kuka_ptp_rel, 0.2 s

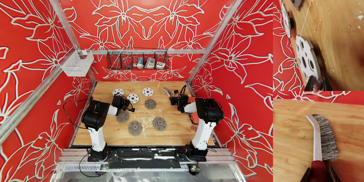R joints -4 121 50 38 -14 -9, 491 -300 18, 83 19 -52, 22 -98 -1, 30. L joints -14 113 46 30 17 103, 432 145 29, 67 -47 -58, -47 33 -82, 13. Camera -60 64 791, 64 1 -76, 0 -100 -1

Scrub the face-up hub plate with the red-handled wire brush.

R: PTP_REL {A1 0.04, A2 -2.11, A3 0.23, A4 -2.29, A5 0.03, A6 0.01}
R: GRIP(0.0)
L: GRIP(9.4)
